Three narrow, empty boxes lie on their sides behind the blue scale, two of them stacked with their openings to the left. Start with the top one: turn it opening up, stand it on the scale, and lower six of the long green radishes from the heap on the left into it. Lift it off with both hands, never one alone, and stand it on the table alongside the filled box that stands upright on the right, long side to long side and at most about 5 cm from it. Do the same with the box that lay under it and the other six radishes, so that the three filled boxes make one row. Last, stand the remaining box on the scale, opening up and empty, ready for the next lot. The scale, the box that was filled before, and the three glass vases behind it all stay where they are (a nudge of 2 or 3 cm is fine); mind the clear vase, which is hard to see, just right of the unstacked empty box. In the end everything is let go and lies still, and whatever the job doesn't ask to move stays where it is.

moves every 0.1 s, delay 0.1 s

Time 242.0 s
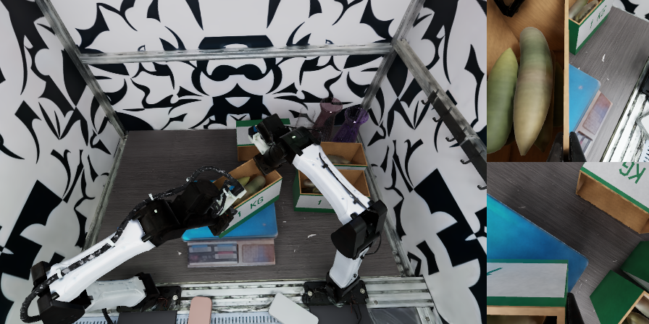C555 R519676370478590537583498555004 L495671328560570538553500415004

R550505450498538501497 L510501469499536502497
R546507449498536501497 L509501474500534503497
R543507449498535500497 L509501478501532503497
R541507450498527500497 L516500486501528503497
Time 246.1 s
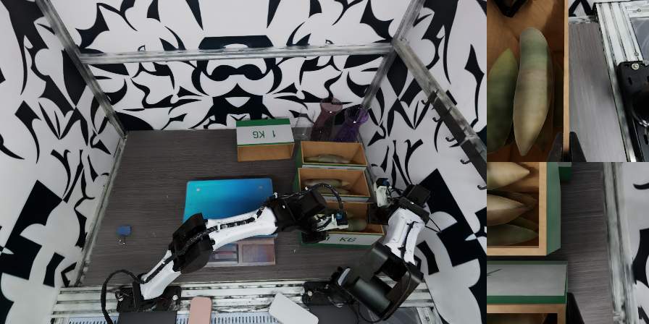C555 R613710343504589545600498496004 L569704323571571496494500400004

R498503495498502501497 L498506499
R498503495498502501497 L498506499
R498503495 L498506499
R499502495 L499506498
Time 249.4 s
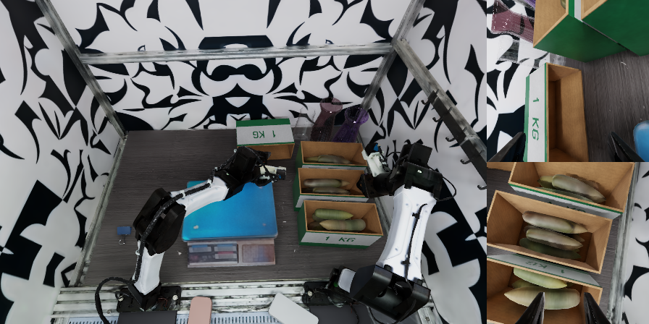C555 R594673351492587549598498520035 L525698391560549563498580440074

R496499501 L478498561527494498500
R497499500 L489510547519497497500
R499499500 L497509538516498496500
L503491530515499494500
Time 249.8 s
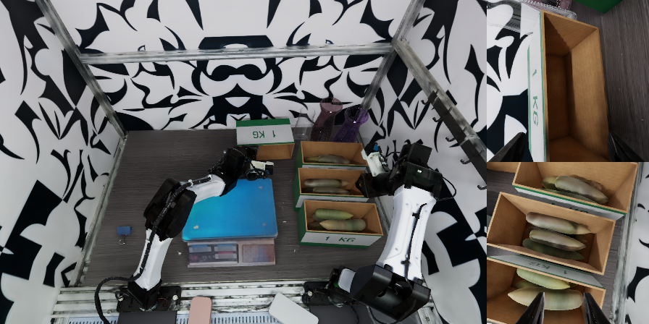C555 R593673351490586549598500521035 L514714410552542575495589454074

L507473527516500491500
L509454522516500490500
L500500500500500500500
L500500500
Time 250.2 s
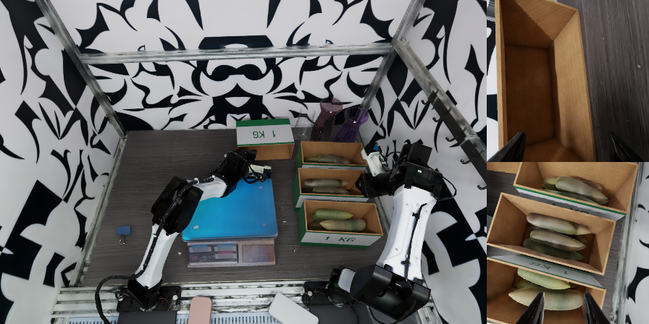C555 R593673351490586549598500521035 L513722412550544575493588453074

L499500498
L499499499
L499499498
L499499498
L500499498
L499499498
L499499498
L499499498
L500490499502500499500
L500481499505500497500
L501471500507500495500
L501461502510500494500
L504457509512500492500
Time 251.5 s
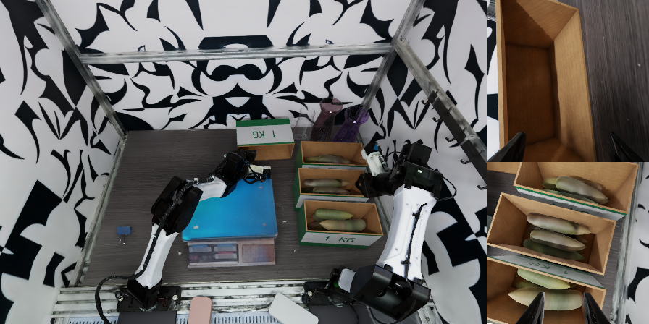C555 R593673351490586549598500521035 L513722412550544575493588453074

L507452515514500490500
L509451519515500490500
L511450520516501489500
L511450520516501489500
L510452519515501489500
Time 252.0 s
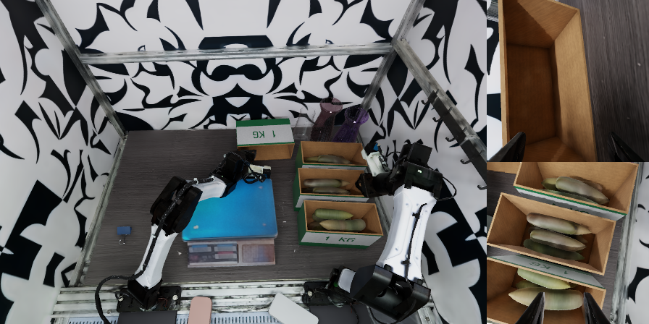C555 R593673351490586549598500521035 L513721412550543575493588454074

L509456517514500490500
L509458516514500490500
L509457516514500490500
L509457516514500490500
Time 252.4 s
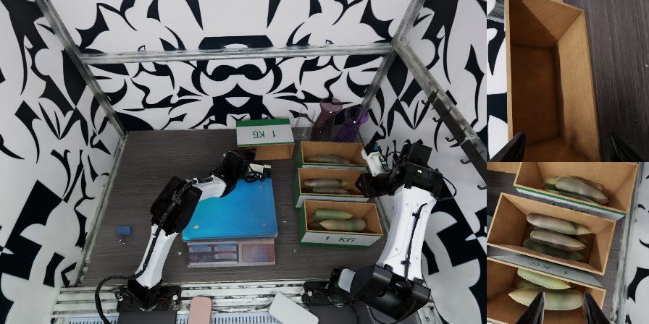C555 R593673351490586549598500521035 L513720413551542575494589455074

L508459514513500491500
L506467510511500493500
L503478506508500495500
L502485504506501496500
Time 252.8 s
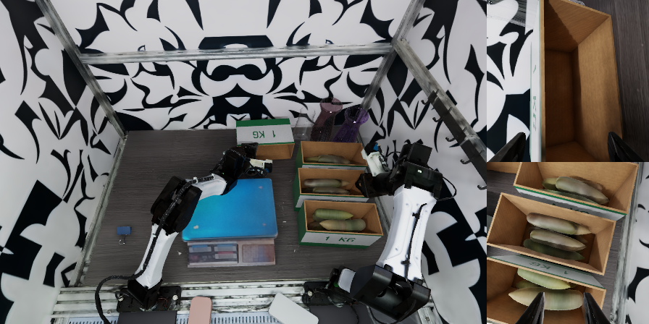C555 R593673351490586549598500521035 L515713416553533578498593462074

L501490502504500498500
L501494501
hold
hold
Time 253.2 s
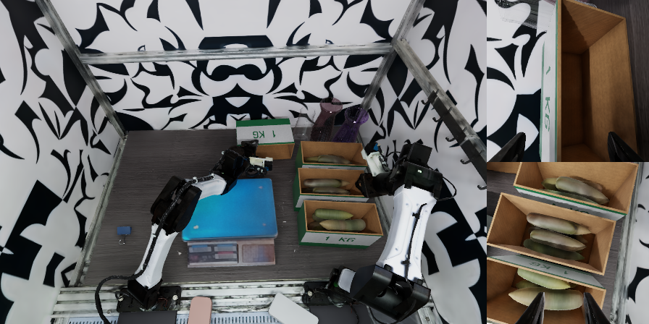C555 R593673351490586549598500521035 L515710417554528580501594466074

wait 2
L504507504499500501500
L507514509498500501500
L510519515497500501500
L512525516495500502500
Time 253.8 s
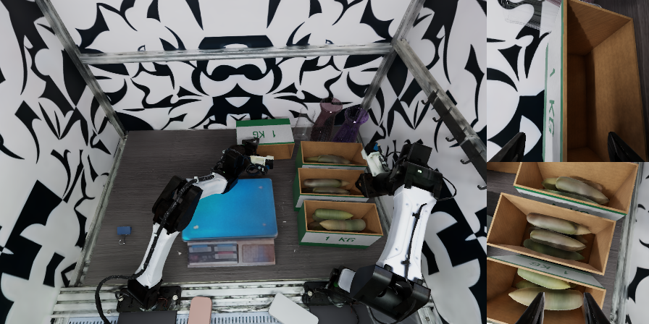C555 R593673351490586549598500521035 L516709418554526580501595468074

L512520517495500503500
L512513517496500502500
L510506514497500501500
L508504512
